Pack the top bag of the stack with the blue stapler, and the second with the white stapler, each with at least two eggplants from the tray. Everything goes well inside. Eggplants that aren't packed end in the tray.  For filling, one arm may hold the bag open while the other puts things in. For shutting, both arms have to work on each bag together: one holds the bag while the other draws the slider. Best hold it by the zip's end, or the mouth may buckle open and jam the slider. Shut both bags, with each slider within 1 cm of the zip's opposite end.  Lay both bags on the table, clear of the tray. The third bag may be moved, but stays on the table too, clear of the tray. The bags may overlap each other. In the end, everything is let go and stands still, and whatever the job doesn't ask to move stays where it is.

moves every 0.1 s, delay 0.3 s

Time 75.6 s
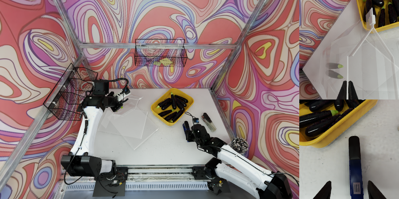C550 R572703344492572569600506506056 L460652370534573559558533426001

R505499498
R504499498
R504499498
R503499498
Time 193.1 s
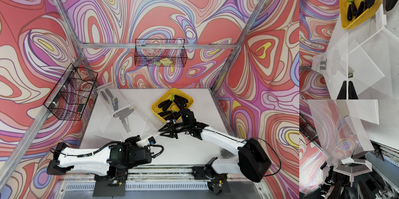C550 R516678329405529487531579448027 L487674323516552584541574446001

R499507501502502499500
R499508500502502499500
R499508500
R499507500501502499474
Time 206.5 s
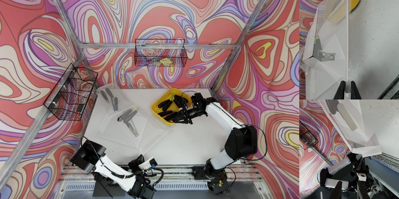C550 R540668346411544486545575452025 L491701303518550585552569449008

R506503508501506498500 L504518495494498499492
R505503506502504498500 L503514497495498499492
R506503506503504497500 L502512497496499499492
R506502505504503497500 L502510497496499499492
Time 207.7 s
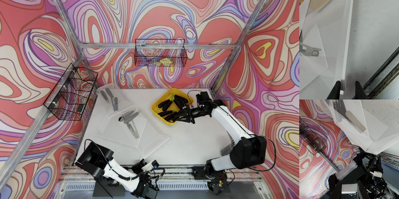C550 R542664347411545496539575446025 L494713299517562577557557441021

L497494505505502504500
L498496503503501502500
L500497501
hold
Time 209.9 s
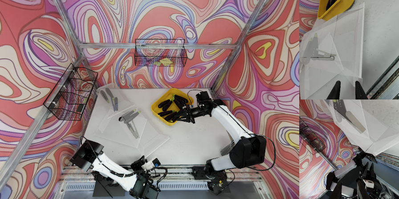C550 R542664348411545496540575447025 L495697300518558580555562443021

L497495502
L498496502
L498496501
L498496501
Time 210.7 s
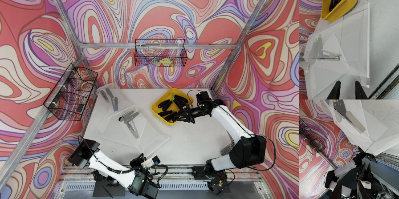C550 R542664348411545496540575447025 L493693301516558580552564444021

hold
hold
hold
hold
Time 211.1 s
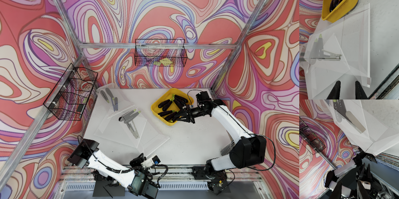C550 R542664348411545496540575447025 L493693301516558580552564444021

hold
hold
hold
hold
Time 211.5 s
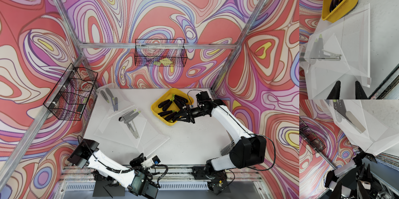C550 R542664348411545496540575447025 L493693301516558580552564444021

hold
hold
hold
hold
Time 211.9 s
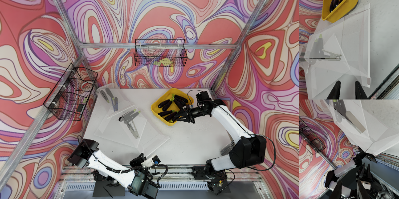C550 R542664348411545496540575447025 L493693301516558580552564444021

done
